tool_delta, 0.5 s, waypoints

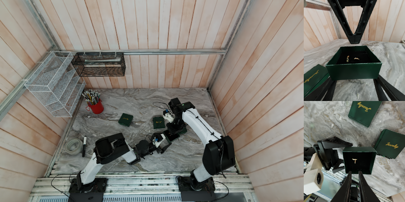R 115 768 373, -17 98 -3, 85 16 51, 17. L 83 844 363, 86 10 51, 50 9 -86, 79. Camera 913, -1 78 63, 100 1 0

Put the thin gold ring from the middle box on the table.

R498501507501499500501 L499500500500500500497
